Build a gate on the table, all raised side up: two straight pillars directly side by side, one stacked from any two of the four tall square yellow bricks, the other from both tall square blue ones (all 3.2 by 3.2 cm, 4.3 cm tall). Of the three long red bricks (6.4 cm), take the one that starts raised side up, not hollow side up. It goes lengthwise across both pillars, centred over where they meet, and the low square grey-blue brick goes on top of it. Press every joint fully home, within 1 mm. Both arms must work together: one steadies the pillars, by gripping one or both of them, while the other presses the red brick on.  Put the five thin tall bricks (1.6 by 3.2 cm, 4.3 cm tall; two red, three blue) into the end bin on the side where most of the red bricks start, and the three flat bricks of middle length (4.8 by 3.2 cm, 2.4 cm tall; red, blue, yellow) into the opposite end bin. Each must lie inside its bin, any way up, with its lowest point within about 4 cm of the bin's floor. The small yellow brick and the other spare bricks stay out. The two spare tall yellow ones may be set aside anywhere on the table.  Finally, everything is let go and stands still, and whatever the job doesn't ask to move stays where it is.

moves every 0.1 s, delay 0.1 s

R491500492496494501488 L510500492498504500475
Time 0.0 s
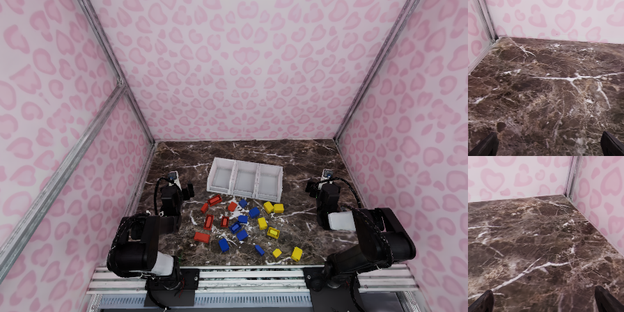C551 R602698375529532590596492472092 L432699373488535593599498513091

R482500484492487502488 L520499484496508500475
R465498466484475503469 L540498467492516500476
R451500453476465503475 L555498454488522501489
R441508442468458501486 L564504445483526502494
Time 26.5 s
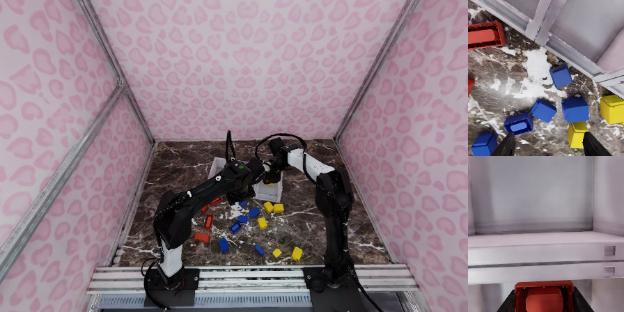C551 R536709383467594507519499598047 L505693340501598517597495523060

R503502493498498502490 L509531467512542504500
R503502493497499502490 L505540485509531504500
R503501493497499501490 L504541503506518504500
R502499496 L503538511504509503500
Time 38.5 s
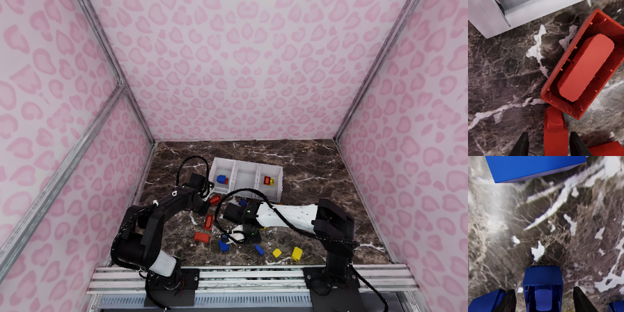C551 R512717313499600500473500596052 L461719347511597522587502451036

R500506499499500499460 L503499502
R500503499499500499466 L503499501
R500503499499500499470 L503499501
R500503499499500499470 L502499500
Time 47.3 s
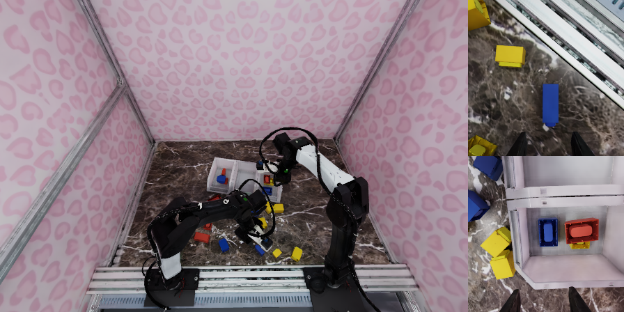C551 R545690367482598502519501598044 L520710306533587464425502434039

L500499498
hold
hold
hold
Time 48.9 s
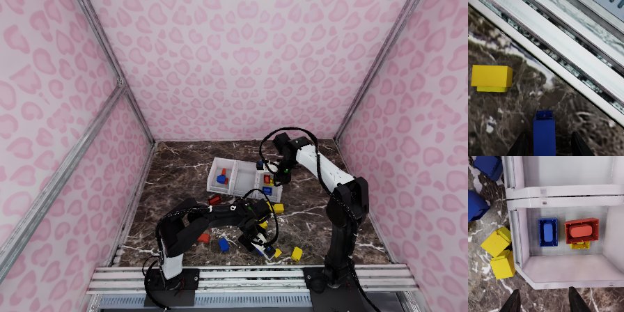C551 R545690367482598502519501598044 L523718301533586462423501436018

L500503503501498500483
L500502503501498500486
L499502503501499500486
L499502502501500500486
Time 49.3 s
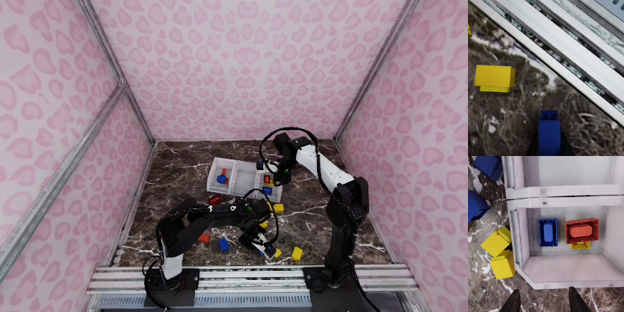C551 R545690367482598502519501598044 L523718301534586462424501435015

L499496502
L499490501
L498473503501499500490
L497456505501497500490
L493437518502489500490
L489423531502481499490
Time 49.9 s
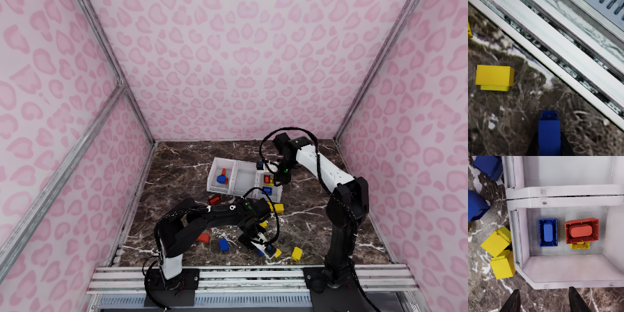C551 R545690367482598502519501598044 L523711302534586463426500433015

L481423543501472500490
L474428548500466501490
L470440552499461503490
L468448556498457502490
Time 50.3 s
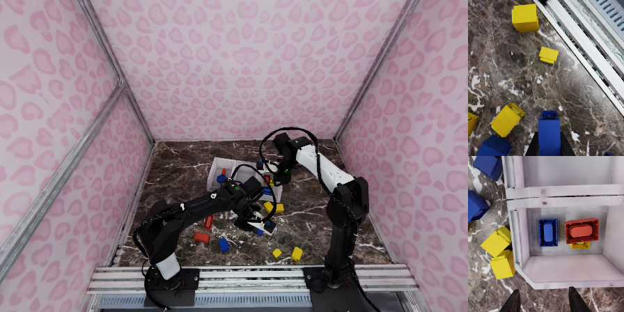C551 R545690367482598502519501598044 L518691318546586477451503413015

L467458563498453502490
L466466568499450501490
L467473571500448500490
L468477573502447499490
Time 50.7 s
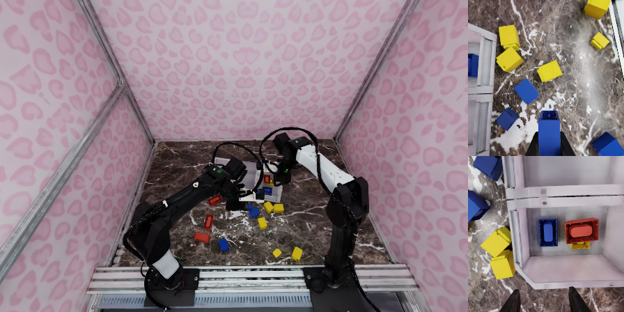C551 R545690367482598502519501598044 L508685338548588497498498400015

L470479578505446498490
L471480582506445498490
R493501491500503501500 L471487586506444498490
R486501482500506502500 L470496588506444499490
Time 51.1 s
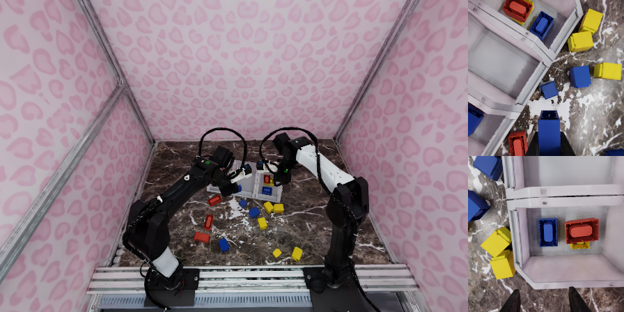C551 R545691367482598502519501598044 L498683359541588522549498413015

R470502465501513505511 L469505586506445499490
R458500455502519507511 L468508585507445499490
R451499450503524509507 L470512581508448499490
R448499453504528510500 L471514577509451499490
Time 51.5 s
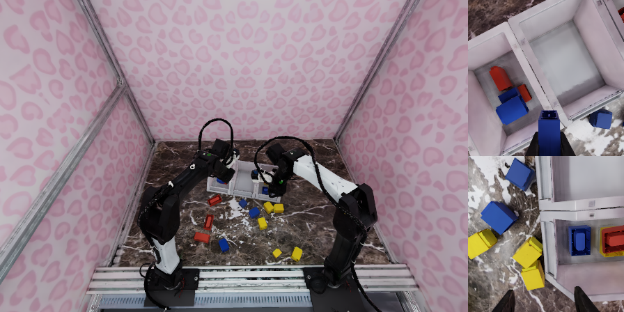C551 R534692350480598502527504596054 L490693380523590536586499449015

R449501456504531511500 L477514559510463499490
R449502458505533511500 L483512543510474499490
R449502459505535510500 L489509528510485499490
R448500460506536511500 L493511521509491499490
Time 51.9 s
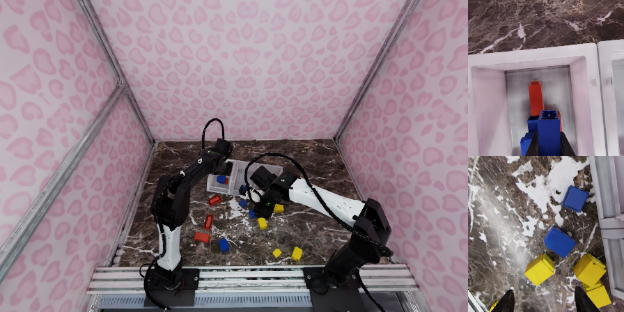C551 R519694329475596508546504589054 L485703392511590543597500475015

R448500460506536511500 L494512516507494500490
R450500460506537511500 L495509516507496500490
R450500461507537511500 L495502514506497501490
R450503461507537510500 L494503510504497502490
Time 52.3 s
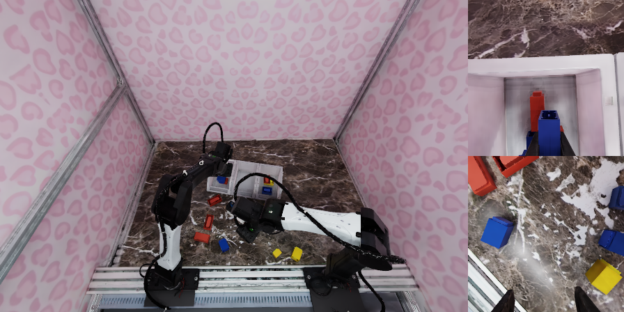C551 R504694310471594518565505576054 L485707394512588546597499478015

R450507466507536509500 L493499509503497502490
R450505470508535510500 L494493510505497501490
R465515491508530507500 L494492510505497502490
R480526509507524503500 L494492510505497502490
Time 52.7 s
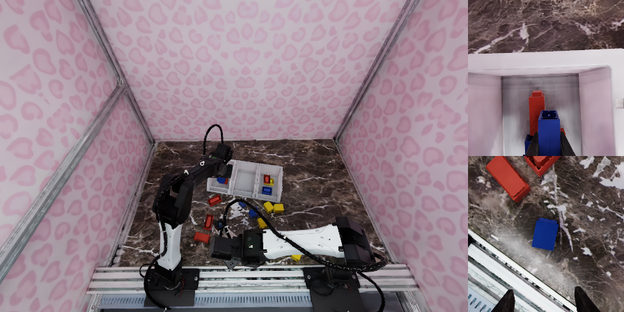C551 R490699294473592528581505559054 L485709394511588546598499478015

R492530522506518500500 L494493509504498501490
R495527525506513499500 L496493507503499501490
R495520521506509500500 L498494505
R495516517505506501500 L500495503
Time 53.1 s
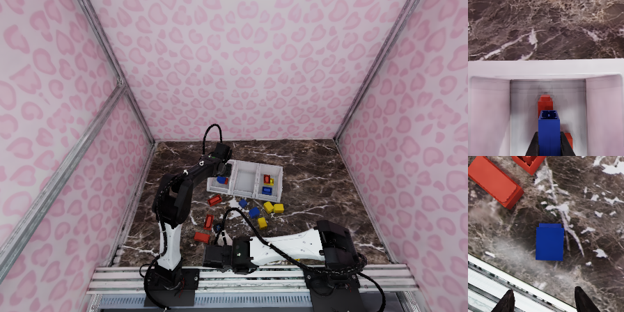C551 R490707297479592533587502549054 L483708395508587548598501481015

R495512513505504501500 L502495503
R496509512505504501500 L503495502
R496507511505504500500 L503495502
R498507511505504500500 L502496502
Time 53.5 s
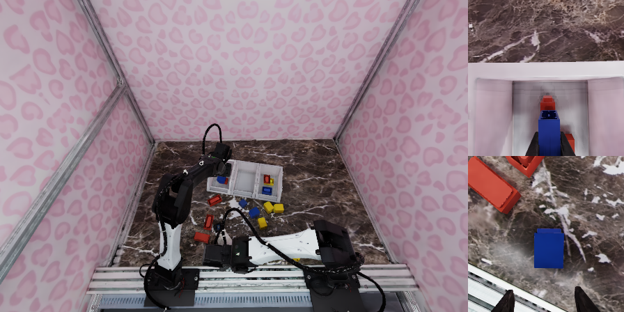C551 R489708298478592533588503548054 L483708396508587549598501481015

R498507511505504499500 L502498500
R498507511504504500500
R498506509504503500500
R498502507503502500500
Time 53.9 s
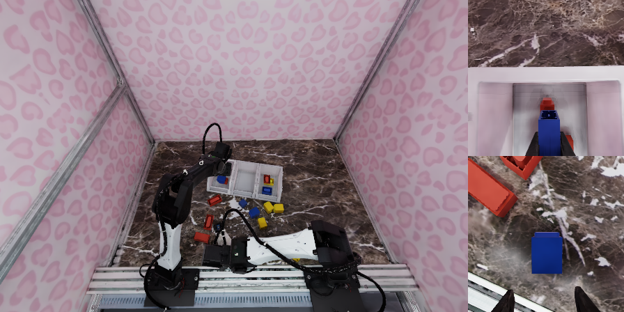C551 R489710300480591536589501546054 L483707396508587549598501481015

R499500504
hold
hold
hold
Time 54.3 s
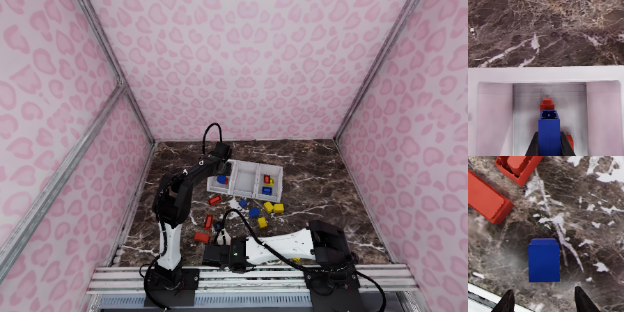C551 R489710301480590538589500546054 L483707396508587549598502481015

hold
R497508503 L500499500500500499515
R495516507 L500498500500500499515
R494523510 L500494499500500500513
R494527511 L501490499
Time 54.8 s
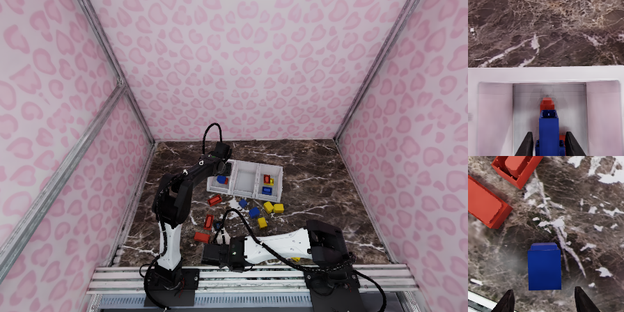C551 R488713303481590539590501544054 L483707396508587549598502481028

R496519506 L500475498
R497511501 L499460497
R498503497499497501500 L500450483498503497516
R499501497 L501444468496506494516
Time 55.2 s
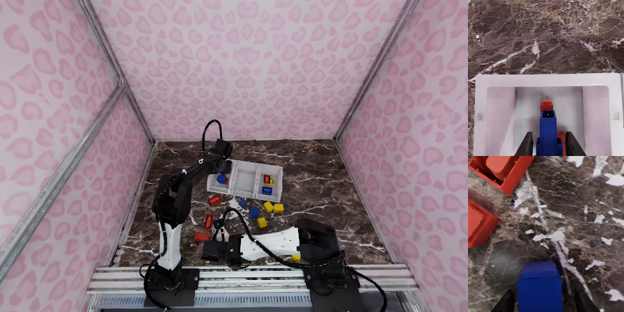C551 R487718306481590539590501543054 L484700397509586550598501480036

R501501497 L509453447489516485516
R501501496499497499500 L518464434484525478508
R501500496499498499460 L524479423476531473500
R501500497499498500460 L526491415470534472500
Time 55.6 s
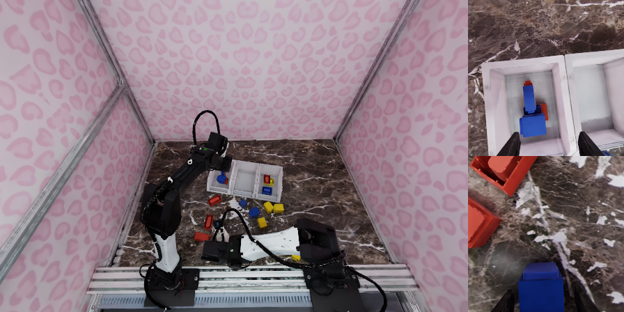C551 R487718306481590539590500544038 L487684383531586540592483464051

R501500497499499500462 L530493410466535471500
R501500497499499500469 L532490405464536471500
R501493497499499500469 L532491413467531475500
R501486497499499500469 L531495424470525479500
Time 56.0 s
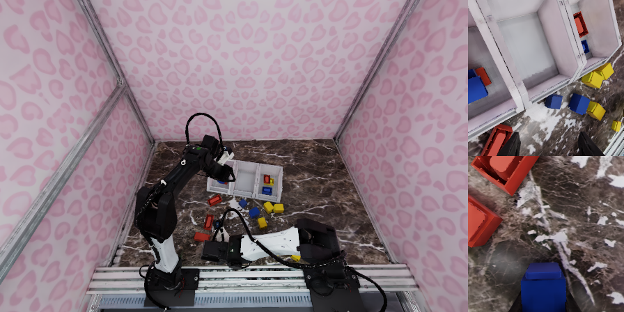C551 R487718306480590539590500544031 L495683361558581501569451447051

R504471503502497501490 L528502446477516485500
R506455509505495503490 L524510461482510491500
R516449531517486508490 L515510474487506494500
R525451552527478513490 L508509481489503496500
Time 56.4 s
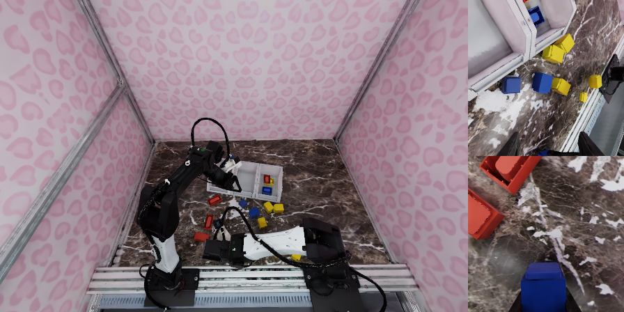C551 R489711306476589539586501551031 L501683351564575483557438446051

R536460571537472517490 L504506487491501497500
R527459581543468522490 L503506488491501497500
R515452582546465529490 L503505488491501498500
R505441579547462534490 L503505488491501498500
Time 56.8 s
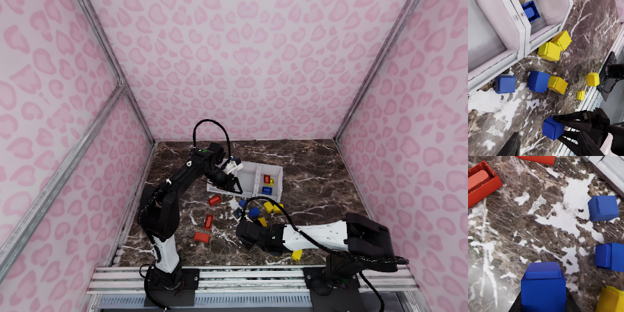C551 R511709327457573553572492569031 L502684350565574482556437446051

R494438563542465534490 L502505489492501498500
R490437548538468531490 L501504491494501499500
R481441525530475525490 L500501494496500500500
R474451507522481518490 L500499497
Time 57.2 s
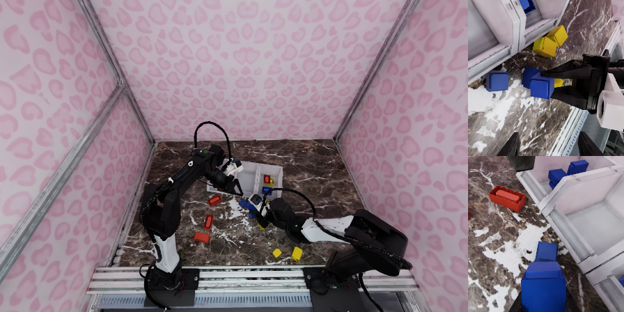C551 R516703346432546557557486581031 L502685348566571477555433450051

R477462498515487512490
R485473500510493509490
R490480501507496507490
R492483502505498506490
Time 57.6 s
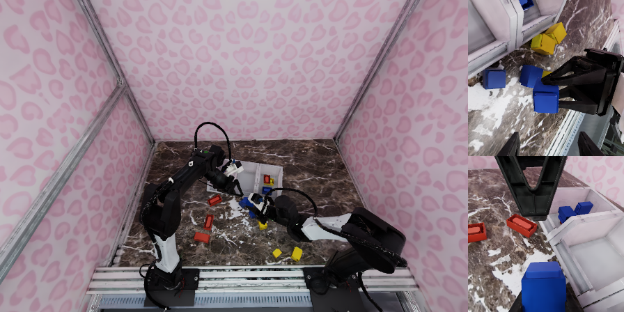C551 R512697345423536553550482585031 L502685347566571476555432451051

R494486502504499505490
R496490502503499503490
R496493502
R498496502
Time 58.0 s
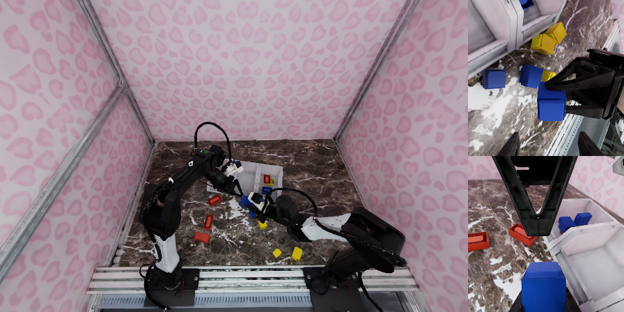C551 R511694345421532553549481585031 L502685347566571476555432451051

R498497502
R499497502
R499497502
R499497502
R499497501
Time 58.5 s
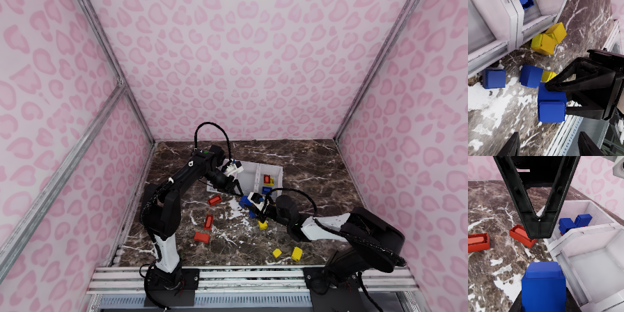C551 R511694345421531553549481585031 L502685347566571476555432451051

hold
hold
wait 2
L508507498501501499500
L517514495
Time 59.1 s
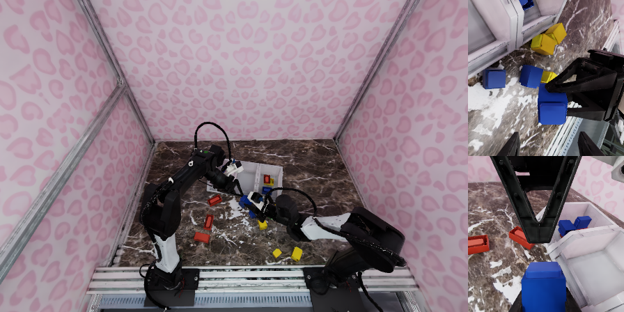C551 R510693345421531553549481585031 L503685347566571476555432451051

L524521492
L526526491
L517519497
L508512503502498499500
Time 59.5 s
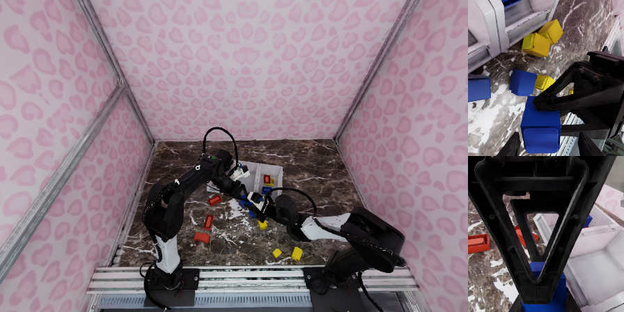C551 R511694345421531553549481585031 L511690343566571474553432450051

L501508506502497499500
L499507504
L498506502
L498505501
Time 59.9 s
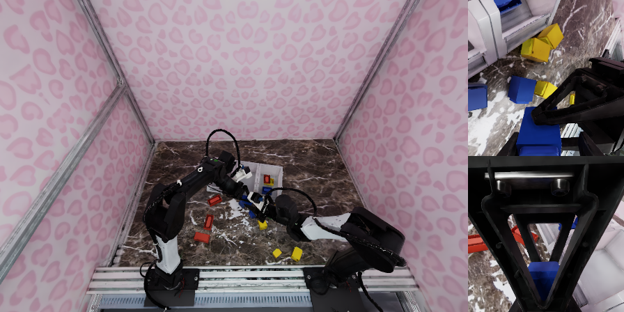C551 R511694345421532553549481585031 L512691344567570476553432449051

L499503500500500500460
L499502500500500500460
L499499500500500500467
L501498499500500499470
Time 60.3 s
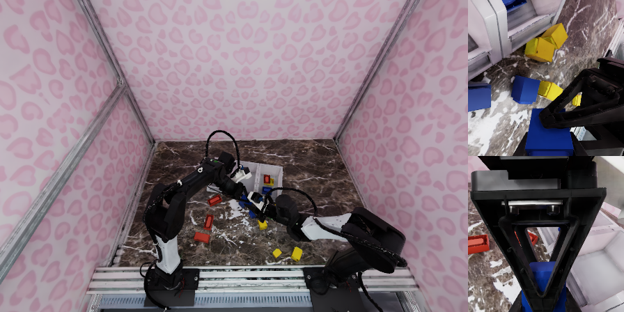C551 R511693345421531553549481585031 L511692344566571477554433450031

L501499499500500499470
L501499499500500499470
R500501500500501501523 L501498500
R500500500500501501523 L500498500
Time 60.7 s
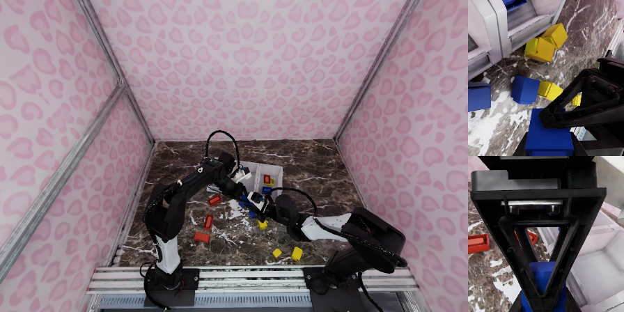C551 R511693345421531553549480585032 L511693344566571476554433450031

R504498498500500501521 L498499501
R508498496 L495499503
R518496491498497498500 L488503498501501503490
R529497485496494494500 L481506493502501506490
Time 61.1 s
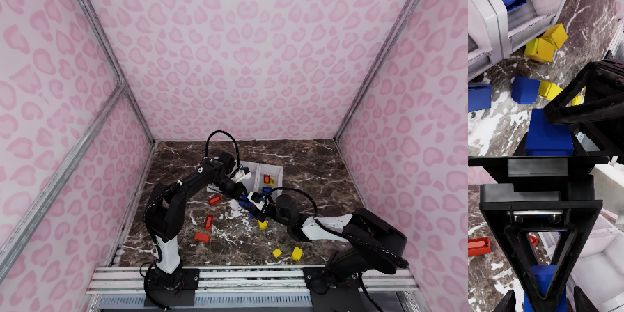C551 R511690344420528553549480585053 L511693345567571477554433450031

R531509488490483484500 L471512470506502516490
R528522492484472474500 L463515451511503525490
R521535495480462465500 L458516438516504531490
R518538489479456461500 L460517436518505534490
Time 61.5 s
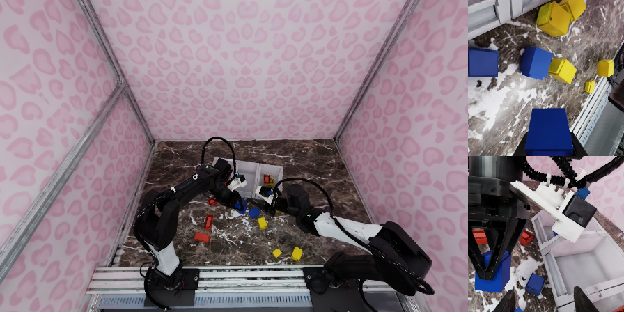C551 R519684350419542541533476591053 L502696330553582479562446444031

R520544478479453458500 L456522439518504537490
R525548470480452456500 L453526443519502539490
R530545469484453455500 L453529450517501537490
R534539470488454455500 L454529458517500534490
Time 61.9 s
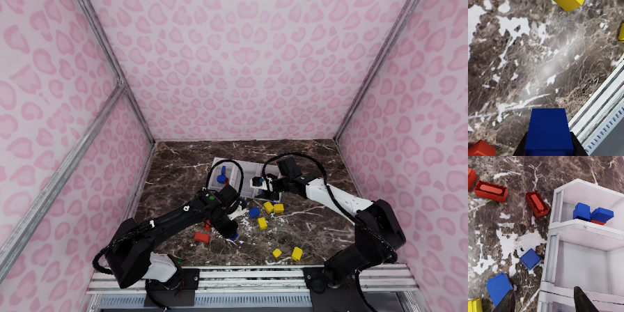C551 R520689354431572508488478597053 L492703306523597490566476428031

R531547465488463462489 L464531480513497525490
R526555459486472470489 L474532497511494517490
R518555457485481478493 L484524508508494510490
R513548465486489485500 L493517512507495506490
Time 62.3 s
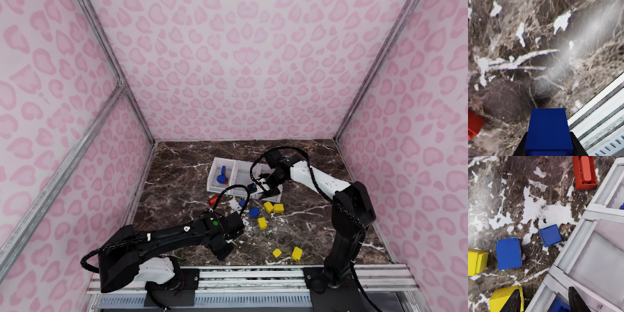C551 R523700351455588489455488588043 L484712298505600496568494427031

R511534473488494490500 L497509511506497504490
R511528476489497492500 L496506509505498504490
R511523479490498493500 L494504508504499505490
R511521479490499493500 L493504507504499505490
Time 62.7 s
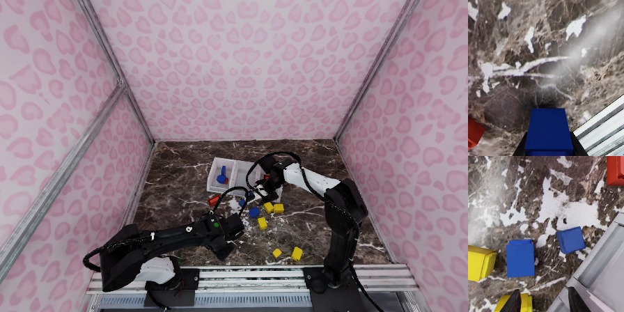C551 R523705349458590486451490586043 L485713299507600498569494428031

R512519480489499493500 L493504506504499505490
R512518479489499493500 L493504506504499505490
R513518479489499494500 L493504505503499505490
R513517479489499494500 L495502503502499504490
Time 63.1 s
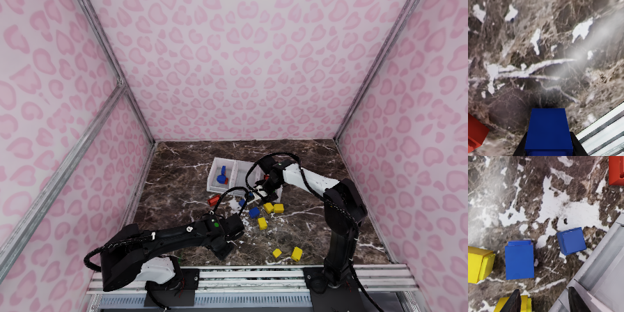C551 R523706349459590486450491586043 L484714300504600501570498429031

R512515480490499494500 L497501501
R509510485492500495500 L498500500
R506504490495500497500
R503500494 L499500498
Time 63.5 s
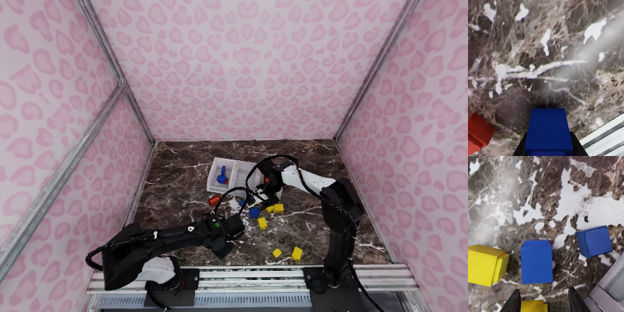C551 R525710345463591479450500586043 L484714301502600503571500429031

R502500497 L499500498
hold
hold
hold
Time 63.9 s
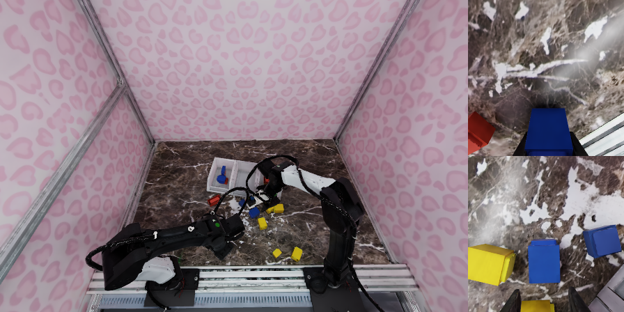C551 R526710344464591478450501586043 L483714301502600502571501429031

hold
hold
R497504499 L497507498497500504490
R495509498 L494515496495500508490
R493513498 L495513496495500507523
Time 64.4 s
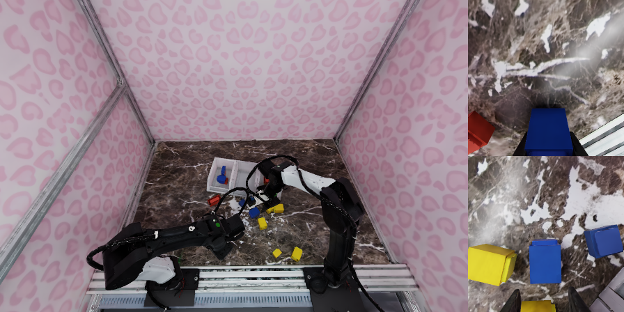C551 R526711343465591477449502586043 L482716301498600500571502429031

R491514500 L497507498497500503523
R490514502 L497505498498500502521
R490515501 L500499499
R491518498 L502487500
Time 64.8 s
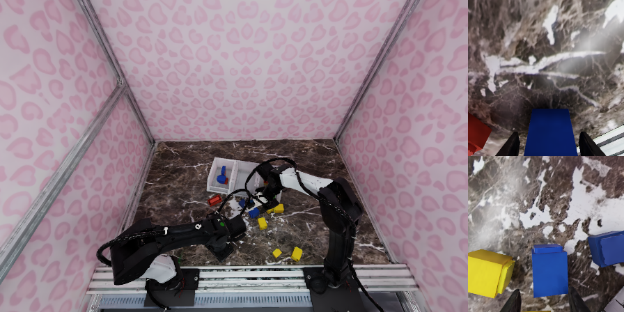C551 R524713344463591479449499586043 L481717300494600498570503429053

R493521495 L503477501
R497519494497502498500 L505462509500497495500
R498512498 L505453516500493491500
R499512498 L503446531498484483500
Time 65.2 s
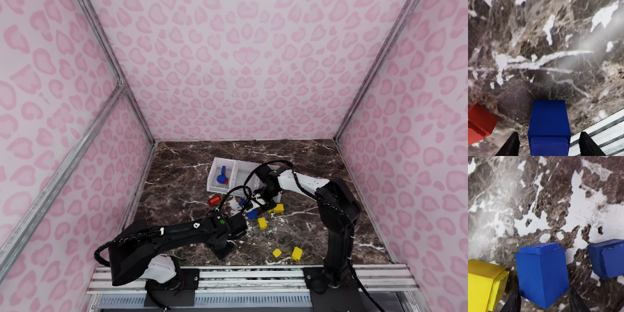C551 R522715343462590478449499586043 L483710302497600499572501431053

R499512498 L500443543496478477500
R499512498499501498460 L500441551497475472500
R499512498499501498460 L504439552499477468500
R499512498499501498460 L508438552501479466500
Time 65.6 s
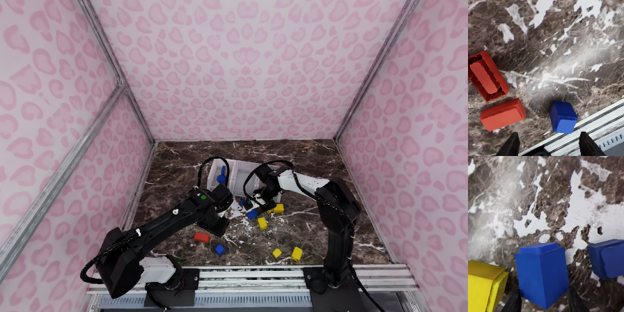C551 R522715343462590479449499586042 L481693319520598501589482457053

R500512498499501498460 L510436553503480465500
R500505498499500498460 L513439552505482466500
R500499498 L515444552506483467500
R500482498 L520471540503488475500
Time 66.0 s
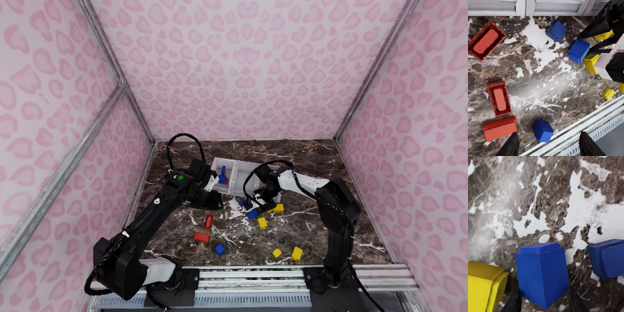C551 R522715343462590478449499586042 L481677335546588512588457478053

R500465498 L524493531501493482500
R493453500497503506490 L524506520500498488500
R484445505497507514490 L520511515500500492500
R471448505494513528490 L516504510501501493500
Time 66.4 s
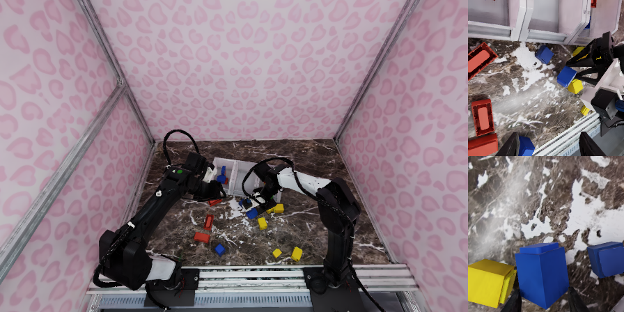C551 R521709341462589475450503586042 L484680341553584512585449488053

R459449506492518540490 L512497509503501494500
R451452509494522550490 L509492509505501494500
R446453512497523555490 L508492508505501494500
R441447518503524558490 L508492507504502494500
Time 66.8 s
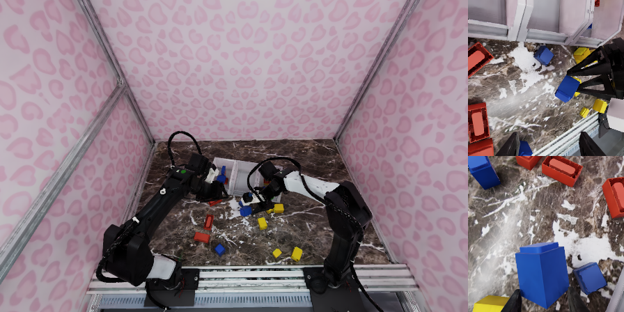C551 R513705338431569478469500595039 L486681342553584512584448488053

R437437525509524560461 L508493506504502495500
R442433525513521555485 L506493505504501496500
R449432521514519551500 L504495504503501497500
R462437517513515543500 L502497502
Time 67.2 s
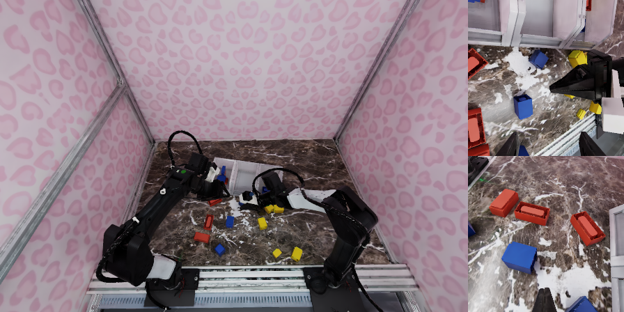C551 R501702341411545494489491599000 L487679343557581513582445486053

R500500500500500500500 L500500500500500500500
R500500500500500500500 L500500500
R502497502
R496484507505501505500
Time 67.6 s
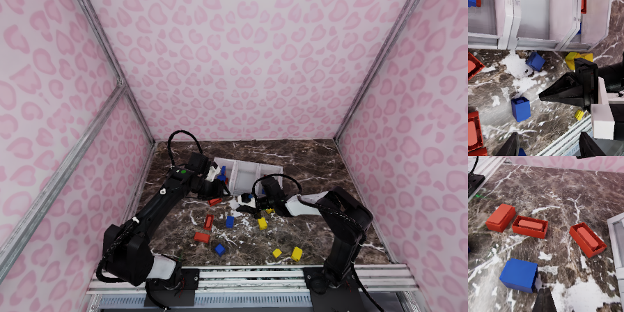C551 R500705339409542494491495599000 L488679344558581513582444485053

R497483509506501505500
R496483510506501505500
R496482510506501505500
R496482510506501505500
R496483510506501505500
R497484508505501505500
